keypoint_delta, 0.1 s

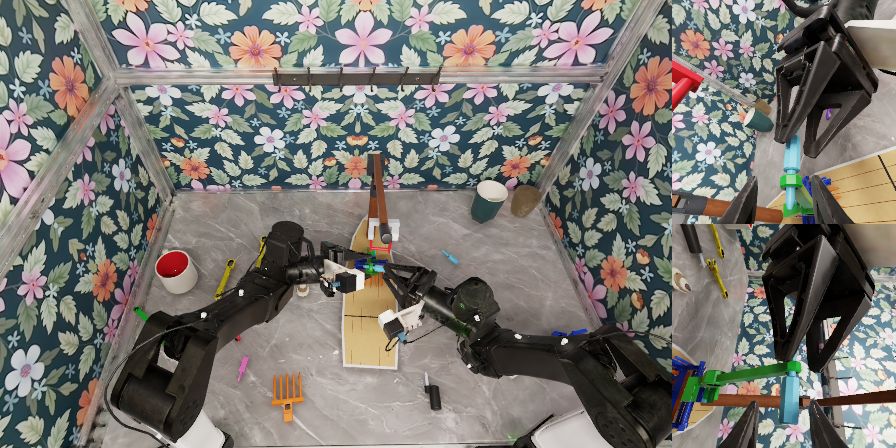R 112 704 434, -79 2 62, -3 -100 -2, 36. L 59 687 442, 96 21 20, -2 74 -67, 40. Camera 900, 0 78 63, 100 0 0

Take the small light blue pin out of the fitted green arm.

R491498510499498502501489500 L507505501499498502499506497
